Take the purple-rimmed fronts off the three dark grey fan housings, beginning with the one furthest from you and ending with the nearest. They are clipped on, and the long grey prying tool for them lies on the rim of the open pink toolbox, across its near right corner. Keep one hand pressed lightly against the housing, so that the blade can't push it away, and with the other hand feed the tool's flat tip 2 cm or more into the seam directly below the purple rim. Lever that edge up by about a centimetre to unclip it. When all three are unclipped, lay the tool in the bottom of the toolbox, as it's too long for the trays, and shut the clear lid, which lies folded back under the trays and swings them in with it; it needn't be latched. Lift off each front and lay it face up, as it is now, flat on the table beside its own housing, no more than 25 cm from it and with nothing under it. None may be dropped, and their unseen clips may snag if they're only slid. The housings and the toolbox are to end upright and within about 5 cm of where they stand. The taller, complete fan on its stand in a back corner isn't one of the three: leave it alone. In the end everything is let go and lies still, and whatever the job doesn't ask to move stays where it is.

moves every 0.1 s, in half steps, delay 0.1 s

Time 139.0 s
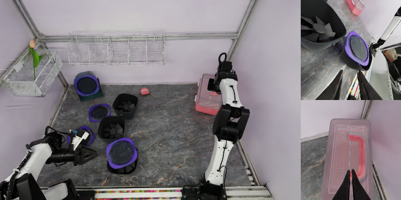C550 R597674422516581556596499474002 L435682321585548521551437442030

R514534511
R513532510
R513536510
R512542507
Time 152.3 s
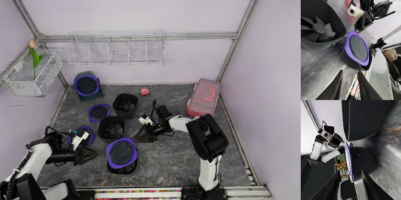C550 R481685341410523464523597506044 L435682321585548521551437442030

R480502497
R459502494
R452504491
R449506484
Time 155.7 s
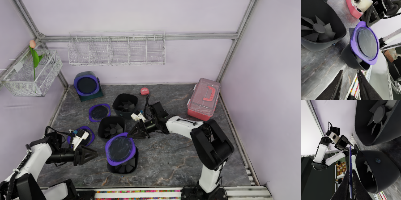C550 R472673338409524466523597506005 L435682321585548521551437442030

R570500517500506497495
R582494517501506498495
R582492507500502500495
R576494499
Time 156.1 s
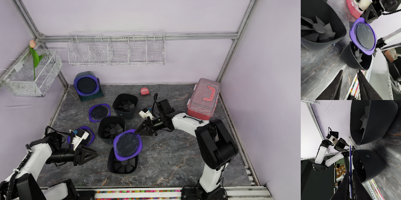C550 R482674344408528473527596506005 L435682321585548521551437442030

R582494497497500500495
R585496494494500501495
R579502492492500501495
R578508493489502502495
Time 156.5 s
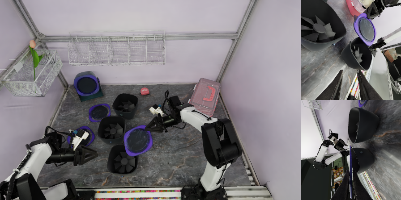C550 R495672349407530478529595509005 L435682321585548521551437442030

R578516493487502500495
R561514489486502502495
R560520490487502500495
R557526491487504500495
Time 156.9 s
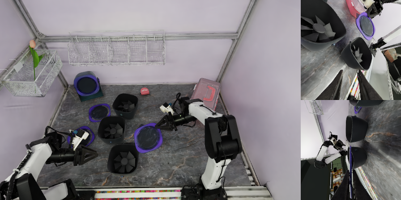C550 R507673352407531482530595510005 L435682321585548521551437442030

R556544495487502500495
R555560497486500499495
R537576490487496500495
R520586483487496500495
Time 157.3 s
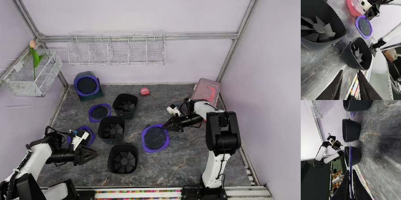C550 R515679354406532485531595508005 L435682321585548521551437442030

R508584479489496502495
R504582478488498503495
R504574481488498503495
R503556482486500502495
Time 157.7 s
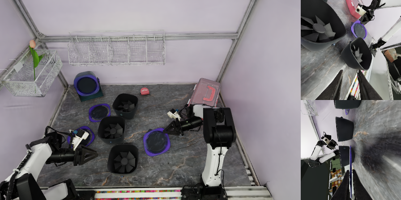C550 R517691354407532483531595509005 L435682321585548521551437442030

R503546480486500502495
R503540480486500502495
R502542477484500501495
R504540475482500501495
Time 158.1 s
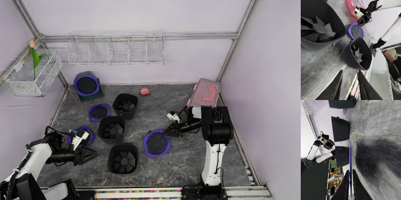C550 R517696355407532483530595512005 L435682321585548521551437442030

R502530474482502501495
R502528474482502501495
R502530474480502503495
R502532474479502502495
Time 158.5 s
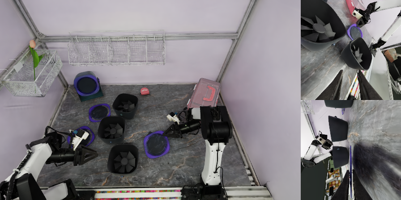C550 R517699355407532483530594513005 L435682321585548521551437442030

R502532474477502500495
R502526474479502502495
R502522474479500502495
R502522474479500502495
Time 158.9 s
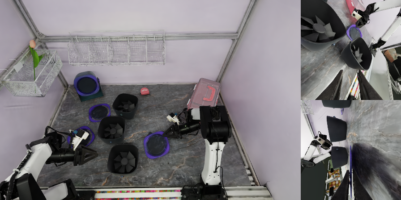C550 R517701355407532484530594513005 L435682321585548521551437442030

R502520474479500502495
R504518475482500501495
R504518475483500500495
R504516475486500499495
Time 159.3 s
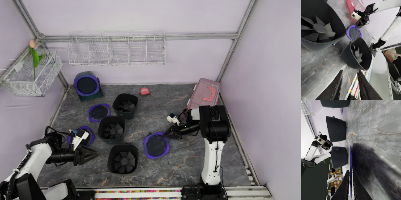C550 R517702354406531483529595510005 L435682321585548521551437442030

R504512478488498499495
R502508484492498497495
R502504491
R501504496
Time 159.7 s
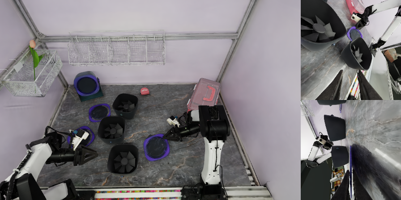C550 R517703352406529482528596505005 L435682321585548521551437442030

R501504496
R502502497
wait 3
R498498499500498493514
R497494498502498487512
R494492501505500484521
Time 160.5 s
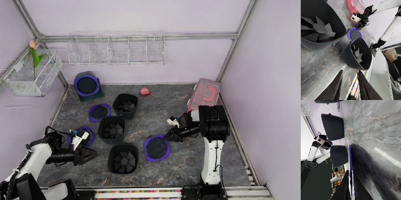C550 R517705351407532480532595503012 L435682321585548521551437442030

R489478512510504487511
R482476517513504490517
R482478517510504490511
R482480517510504490517
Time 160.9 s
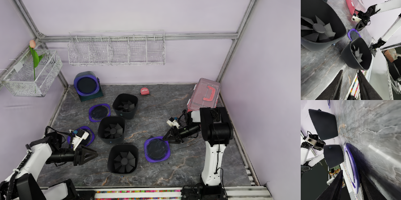C550 R518706349413544480544590504035 L435682321585548521551437442030

R482480517509504492511
R481478516510504493517
R479478514510502493511
R497480518511502496506
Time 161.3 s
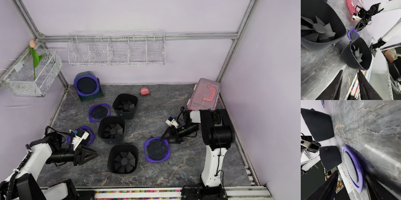C550 R517705349417552481552585505056 L435682321585548521551437442030

R514484521508502499500
R526484522506502505500
R535482524508502506500
R538474523508500509500
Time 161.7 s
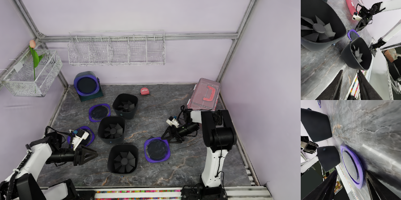C550 R520705350420556481556582506059 L435682321585548521551437442030

R531464518507498510500
R526426512506498512500
R522392507506498512500
R511402506505500514500
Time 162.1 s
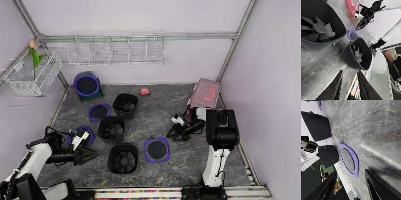C550 R527702351420558482558581506059 L435682321585548521551437442030

R499422504508500513500
R490450503506500512500
R490466507504500511500
R489468512508502513500
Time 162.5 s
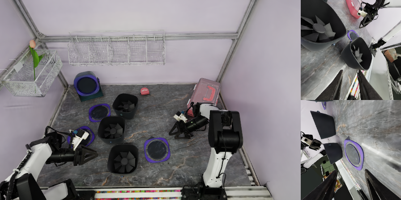C550 R529695351421557480557582506059 L435682321585548521551437442030

R488468516509502512500
R488470516509502512500
R489474514509504512500
R492480511506504509500
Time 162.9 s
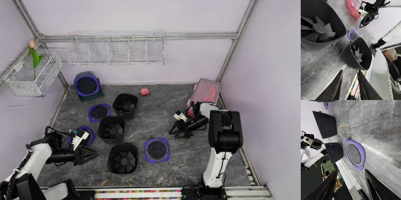C550 R528693351420556481556583508059 L435682321585548521551437442030

R494488505502502507500
R496496502
hold
hold
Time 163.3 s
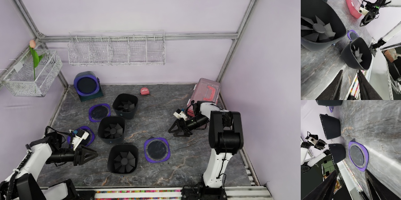C550 R527691352417553483553584509059 L435682321585548521551437442030

R502504501
R503504500
R503504500
R501504498
R501504498
R501504498
R501504498
R501504498
R501504498
R501504498
R500504500
R500504500
R500504500
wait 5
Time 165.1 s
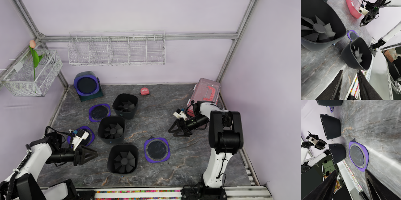C550 R527691352417553483552585509059 L435682321585548521551437442030

hold
hold
hold
hold
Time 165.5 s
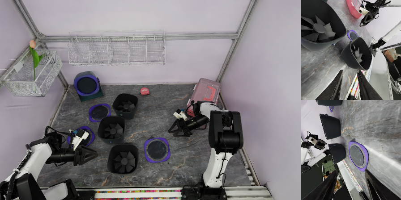C550 R527691352417553483553585509059 L435682321585548521551437442030

done
